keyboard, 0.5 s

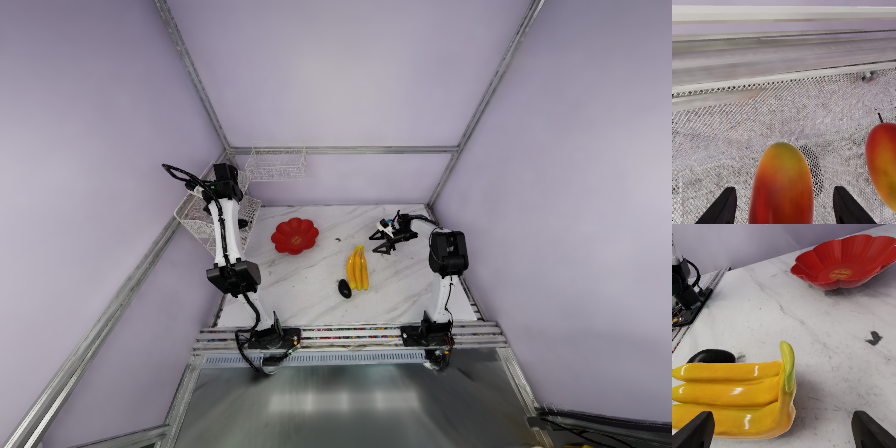R 178 743 499, -94 33 -12, -3 26 96, 83. L -464 514 515, -73 61 31, 26 -17 95, 56. Camera 872, 0 77 64, 100 0 0

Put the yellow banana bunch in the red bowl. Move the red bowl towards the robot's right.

L> d60 r30 s4 i6 e3 j3
